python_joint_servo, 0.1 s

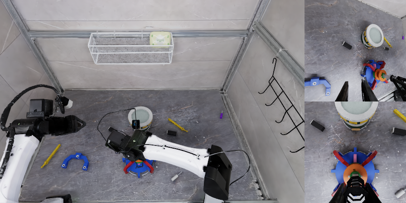R joints 66 101 89 -64 28 61, 226 5 171, 51 -1 -86, 1 -100 1, 30. L joints 4 68 71 -58 27 -7, 298 251 249, 53 -42 -74, -8 -89 45, 19. Camera -120 -51 885, 65 -1 -76, -2 -100 0
right.servo_j([1.160, 1.765, 1.555, -1.108, 0.489, 1.072])
right.gripper.move(0.030)
left.servo_j([0.066, 1.193, 1.240, -1.012, 0.467, -0.131])
left.gripper.move(0.019)

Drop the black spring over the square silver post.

right.servo_j([1.159, 1.764, 1.530, -1.081, 0.487, 1.071])
right.gripper.move(0.020)
left.gripper.move(0.018)
